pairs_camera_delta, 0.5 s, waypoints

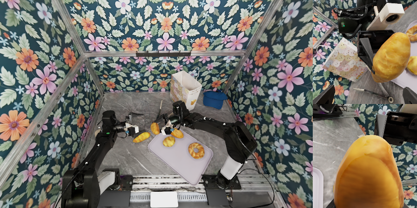R 2 140 776, -92 36 18, -39 -89 -23, 62. L -81 111 733, 95 -14 28, 10 99 14, 93. Camera 881, -1 -63 -77

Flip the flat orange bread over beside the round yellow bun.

R: position x=-21 y=-29 z=-10 rotation rx=-1.6 ry=-9.2 rz=+3.6 grip=-4 | L: position x=+3 y=+2 z=-9 rotation rx=+4.2 ry=-0.4 rz=+3.4 grip=+1
